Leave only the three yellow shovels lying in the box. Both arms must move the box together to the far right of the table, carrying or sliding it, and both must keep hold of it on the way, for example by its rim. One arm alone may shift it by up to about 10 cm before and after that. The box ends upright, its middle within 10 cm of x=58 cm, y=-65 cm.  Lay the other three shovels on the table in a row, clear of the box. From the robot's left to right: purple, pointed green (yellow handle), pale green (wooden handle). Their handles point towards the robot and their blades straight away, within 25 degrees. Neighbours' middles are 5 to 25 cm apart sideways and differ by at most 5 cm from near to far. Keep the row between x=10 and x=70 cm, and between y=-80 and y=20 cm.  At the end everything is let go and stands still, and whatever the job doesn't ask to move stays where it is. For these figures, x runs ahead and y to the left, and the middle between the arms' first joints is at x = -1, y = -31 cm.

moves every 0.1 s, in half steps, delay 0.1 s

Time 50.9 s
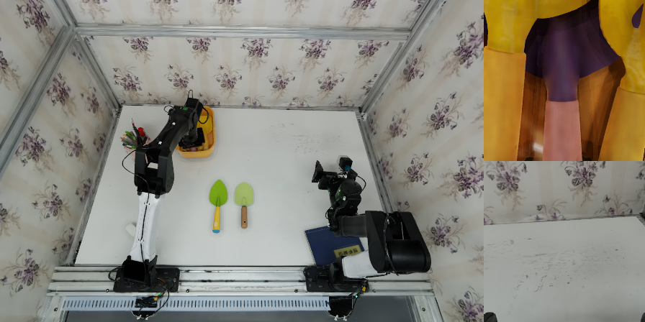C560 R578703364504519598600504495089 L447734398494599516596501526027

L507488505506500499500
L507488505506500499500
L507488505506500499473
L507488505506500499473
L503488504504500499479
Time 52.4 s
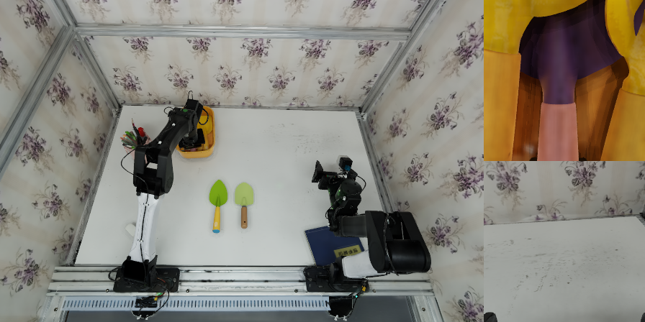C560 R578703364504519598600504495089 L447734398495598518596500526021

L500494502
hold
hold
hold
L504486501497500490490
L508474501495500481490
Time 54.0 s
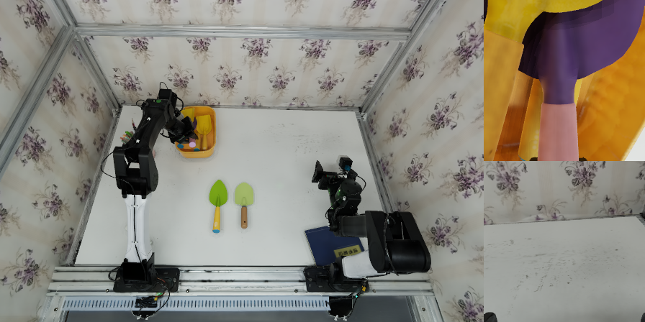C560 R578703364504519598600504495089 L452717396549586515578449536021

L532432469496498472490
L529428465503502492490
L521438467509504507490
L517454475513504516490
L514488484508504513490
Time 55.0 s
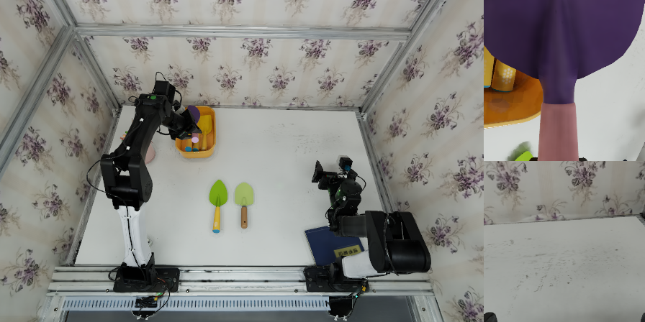C560 R578703364504519598600504495089 L458698389554582521575442531021

L498534502494500501490
L498534502494500499490
L498526502
L498518502
L500508500
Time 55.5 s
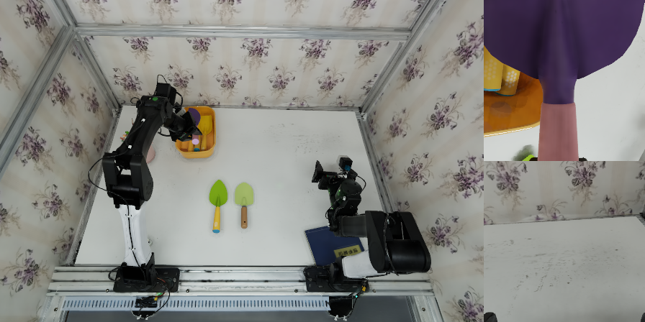C560 R578703364504519598600504495089 L458701389553582519576443533021

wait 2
L500496500
L500494500
L500496500
L500494500
L502496500
L502496500
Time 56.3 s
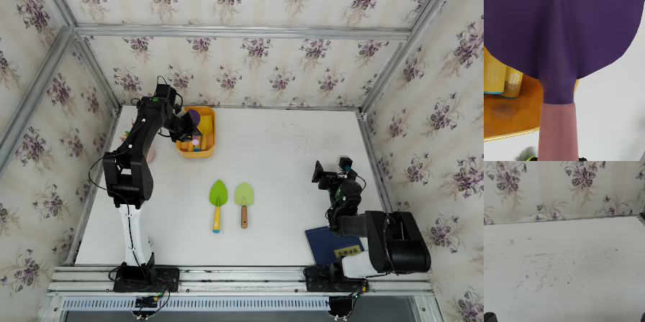C560 R578703364504519598600504495089 L458702390553582519575443533021

L502496500
L502496500
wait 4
L498500472501504508490
L496500442502508516490
L493502396504514528490
L489488370514518538490
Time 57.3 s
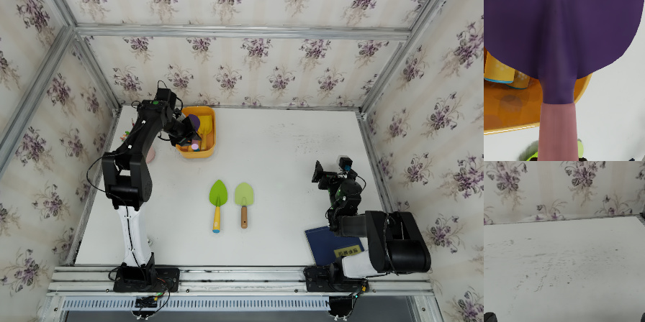C560 R578703364504519598600504495089 L457706384552584515577447535021

L489478358521524545490
L489480356525528549490
L481492359524526553490
L475506358520524556490
L471512359518524556490
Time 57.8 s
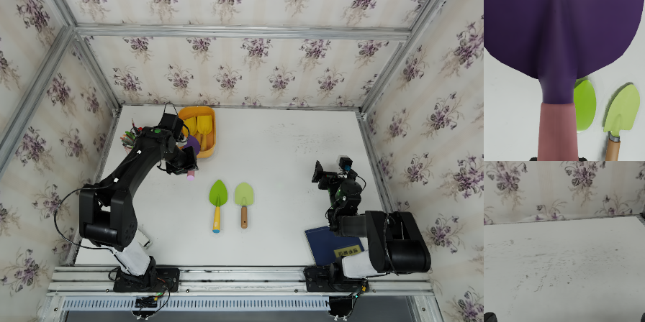C560 R578703364504519598600504495089 L457704351532594513592466518021

L467514357518522556490
L465538372518518552490
L463562384515512548490
L465596430511502537490
L472614476512496525490
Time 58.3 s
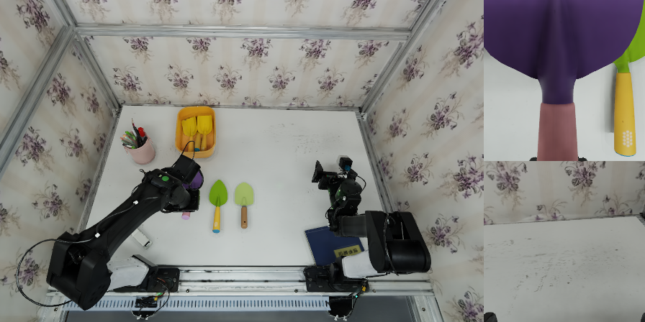C560 R578703364504519598600504495089 L455711321509599515600491497021

L481604511514492514490
L492590525515492508490
L498564531517494504490
L500550528516494502490
L497530523515496504490
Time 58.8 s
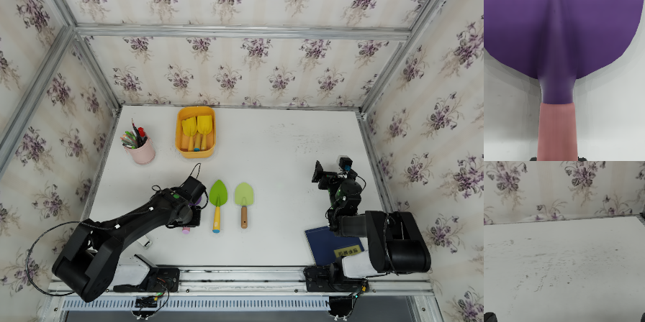C560 R578703364504519598600504495089 L453730318502599514600498497021

L494516515513496504490
L490506512509496507490
L487506506507494507490
L486506502505496509490
L486506500505496509490
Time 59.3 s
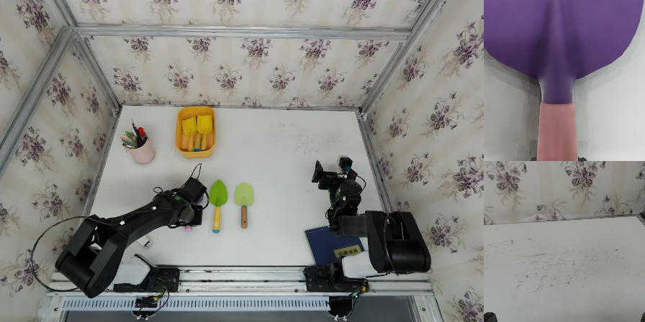C560 R578703364504519598600504495089 L454733320504598518600496497021

L486506500503496508490
L490504499503498506490
L496500501
L498500500
hold
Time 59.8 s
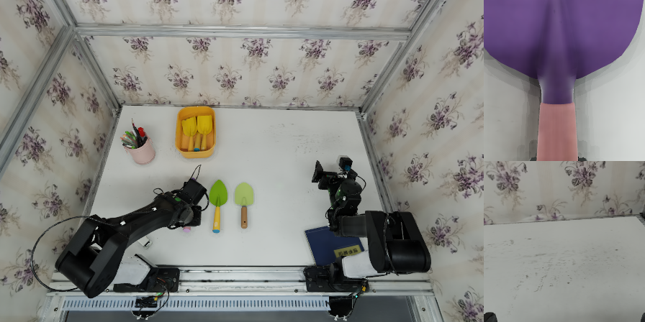C560 R578703364504519598600504495089 L452733320500598520600500499021

hold
hold
L502500498500500498514
L502500498500500498513
L502498500500500498511
hold
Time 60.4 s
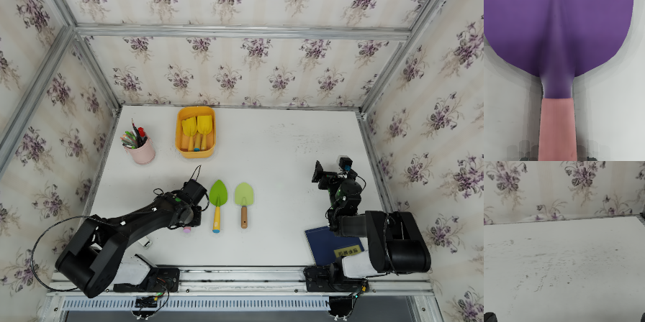C560 R578703364504519598600504495089 L452733320500598521600500499033

hold
hold
R468500505496498503500 L500480500
R439502511490496503500 L498462502
R397502517485494506490 L499428506
R380496524481498509490 L502400514
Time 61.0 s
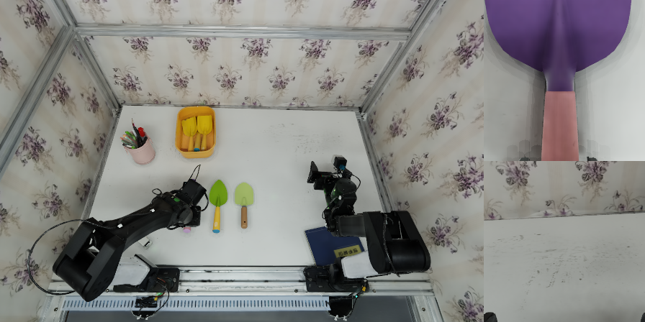C560 R571704365500522598600505499087 L452731320500598521600500499033

R374500525477502511489 L496384527502498500500
R376508522471506510494 L484384531504498499500
R382520521467508509491 L467408551510498501500
R382534519463506508493 L454428571518498499500
R381542517462506506490 L449458594528498498500
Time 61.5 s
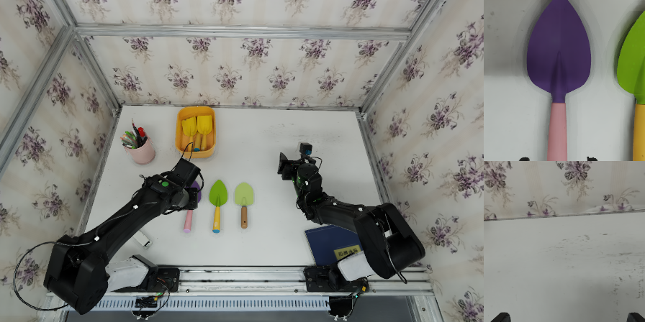C560 R539699371489530595599513508070 L451710329503595530600496504033

R379540516462504506493 L452472612538500496500
R375536516464504505491 L461480631546502493500
R375532516464502505494 L464488641549502493500
R373532515466502503490 L465496645549502491505
R373534515466502503493 L465494647551502490505
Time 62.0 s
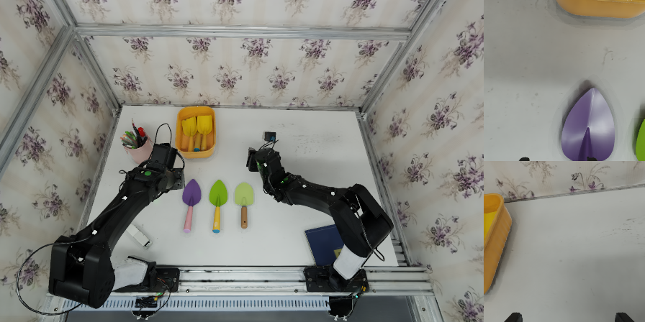C560 R509701377482545587597521510055 L439706349502587549599492510034

R374534512466500501491 L467484644553502490500
R376536510466500501494 L472478638553504492500
R394536506468500501493 L479478616547504493500
R409538499469498498500 L482478600542504494500
R450540491475498496500 L492480568530506498500
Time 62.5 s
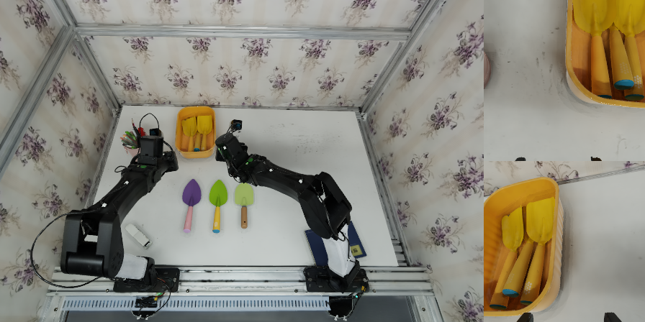C560 R481701383475555580595529509042 L432707370503572569598485511037

R484538488481500493500 L497482545520506499500
R504534487487502492500 L502486528514506500500
R505526493491502493500 L501490520510506501500
R501518496493502495500 L501494518508504501500
R500516498495500497500 L500498516506504501500
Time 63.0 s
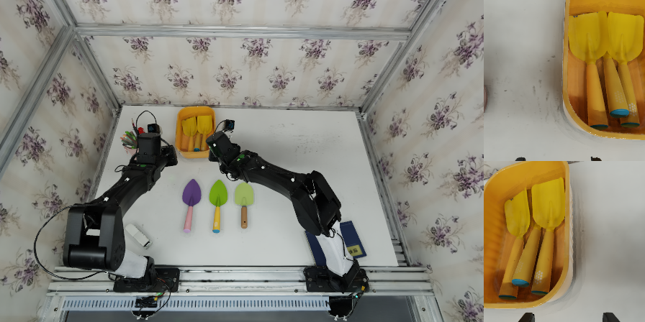C560 R477704382476562575596529507041 L431705376505566575598483509037

R500514498 L500500512
R500510498 L499500508
R500508498 L499498504
hold
hold
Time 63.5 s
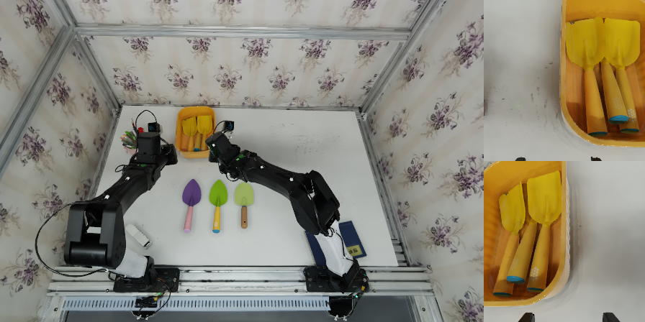C560 R477706381477563574596527507041 L431705377505564576598483507037

hold
hold
R494508517 L499508518499500496500
R489516534 L495516537499500492500
R481528565 L497526573500500488500
R481538588 L499522603506500483500
